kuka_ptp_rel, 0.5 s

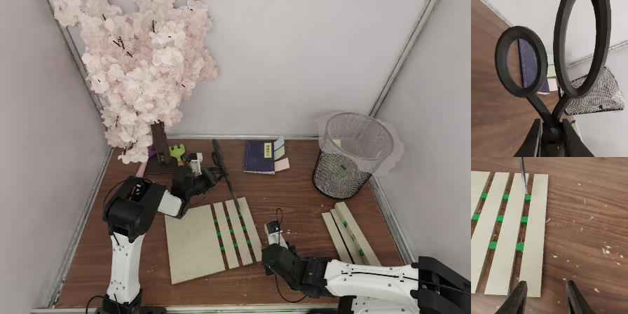R joints 64 68 24 -8 32 35, 196 -102 64, 70 23 -67, 32 -95 1, 39. L joints -19 121 55 57 29 -60, 474 59 99, 66 -73 -16, -22 -39 90, 22. Camera -148 24 888, 66 -1 -75, 0 -100 2

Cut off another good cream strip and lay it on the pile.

R: PTP_REL {A1 3.64, A2 6.79, A3 -0.77, A4 8.06, A5 2.76, A6 2.84}
R: GRIP(38.9)
L: GRIP(0.0)
